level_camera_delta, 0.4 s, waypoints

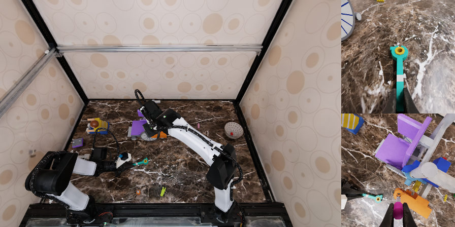R -89 663 450, -28 84 45, 84 -1 54, 14. L -213 875 343, 82 51 25, 30 -1 -95, 10. Camera 888, 1 77 64, 100 -1 0

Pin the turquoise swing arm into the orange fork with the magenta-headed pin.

R500500500500500500493 L498458518501504501494
